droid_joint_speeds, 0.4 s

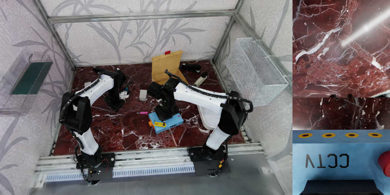R joints 51 93 78 -77 1 33, 176 -86 138, -1 -3 -100, 31 -95 2, 64. L joints -24 100 78 -79 -2 14, 250 195 109, -15 9 -98, -63 -78 2, 13. Camera -199 32 872, 57 -2 -82, -6 -100 -2

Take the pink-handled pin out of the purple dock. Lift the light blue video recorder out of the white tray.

[0.34, 0.23, -0.13, 0.36, -0.01, 0.46, 0.76, 0.05, -1.19, -0.55, 0.34, 0.21, 0.20, 1.00]
